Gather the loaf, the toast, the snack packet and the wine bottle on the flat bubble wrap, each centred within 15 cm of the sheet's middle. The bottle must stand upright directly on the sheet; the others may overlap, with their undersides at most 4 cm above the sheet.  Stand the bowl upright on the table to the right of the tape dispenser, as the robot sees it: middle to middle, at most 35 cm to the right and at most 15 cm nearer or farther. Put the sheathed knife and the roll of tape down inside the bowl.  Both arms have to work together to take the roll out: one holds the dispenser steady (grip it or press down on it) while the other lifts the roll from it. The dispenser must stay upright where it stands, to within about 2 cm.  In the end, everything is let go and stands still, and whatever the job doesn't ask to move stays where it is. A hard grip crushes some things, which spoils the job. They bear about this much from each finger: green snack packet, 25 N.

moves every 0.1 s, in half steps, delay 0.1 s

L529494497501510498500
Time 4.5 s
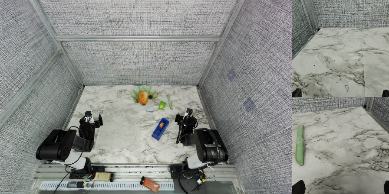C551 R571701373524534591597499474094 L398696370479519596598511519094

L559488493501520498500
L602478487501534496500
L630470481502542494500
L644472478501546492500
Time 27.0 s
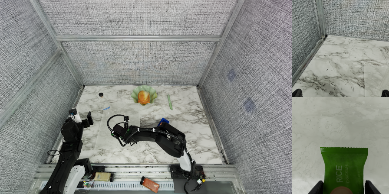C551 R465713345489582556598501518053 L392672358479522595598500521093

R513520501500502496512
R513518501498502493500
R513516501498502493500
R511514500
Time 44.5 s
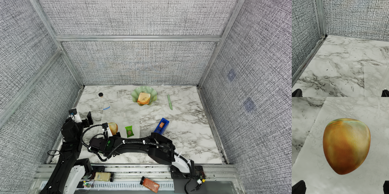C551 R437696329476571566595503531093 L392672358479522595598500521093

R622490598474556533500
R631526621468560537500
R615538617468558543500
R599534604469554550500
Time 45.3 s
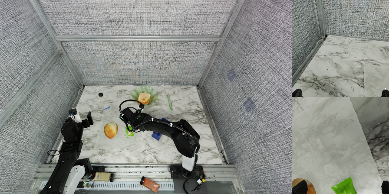C551 R477694362485579559587539470087 L392672358479522595598500521093

R586520607481550559492
R585518607483548560492
R576516601486544557492
R572518595488542553492
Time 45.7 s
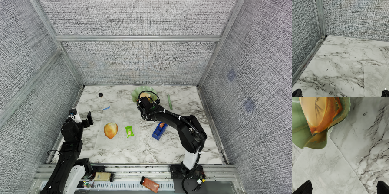C551 R495695380481580558560556443076 L392672358479522595598500521093

R552522575487532542492
R535530559489524534492
R508532535490510524492
R493522523494504515492
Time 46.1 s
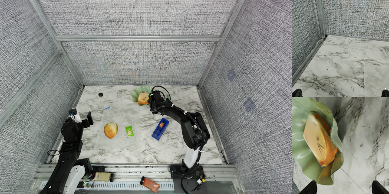C551 R507696391477578558536562431064 L392672358479522595598500521093

R488514519498500510492
R491514518498500506492
R491514518498500506492
R493516517499500504492
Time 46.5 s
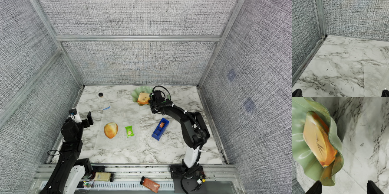C551 R506696392474578558533563430052 L392672358479522595598500521093

R495516513499500504492
R498512506499500502492
R499504504500500500492
R500498504502500501494
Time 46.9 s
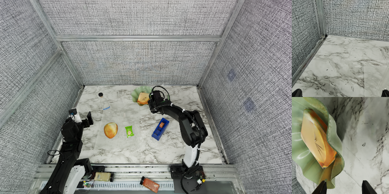C551 R505698393473578557533563429040 L392672358479522595598500521093

hold
hold
hold
hold
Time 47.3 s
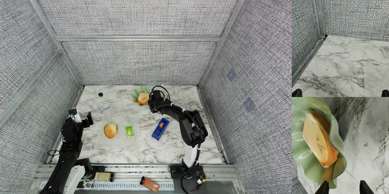C551 R505698393473577557532563430037 L392672358479522595598500521093

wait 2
R497518512
R494534526
R490546537
R488548541500500500500
R489532534
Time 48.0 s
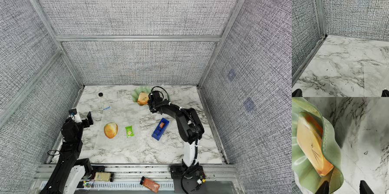C551 R504704397474579556532562428037 L392672358479522595598500521093

R488518530
R489510522
R490508520
R493506512
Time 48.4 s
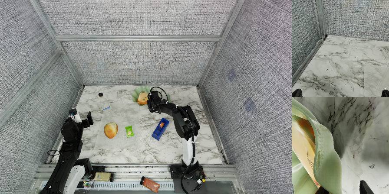C551 R503709401473578556532562429037 L392672358479522595598500521093

R495504507
hold
hold
R499498502501500498463
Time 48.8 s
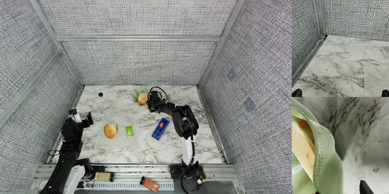C551 R502709402473578557532563429037 L392672358479522595598500521093

R500500500501500498463
R500500500501500498486
R501500498501500498491
R501500498501500498491
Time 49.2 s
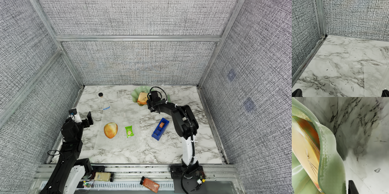C551 R502709403473578557532563429010 L392672358479522595598500521093

R501500498501500498491
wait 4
R504474501
R504448501
R502430501
R500414500
R499420502
